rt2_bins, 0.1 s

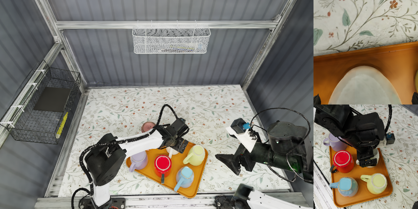R 121 -173 363, 52 59 -62, 76 -65 1, 97. L 284 -38 77, 38 -28 -88, -57 -82 1, 97. Camera -118 60 882, 63 -1 -78, -2 -100 -1

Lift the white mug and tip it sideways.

0 128 128 128 128 128 128 1 128 128 128 128 128 128 0
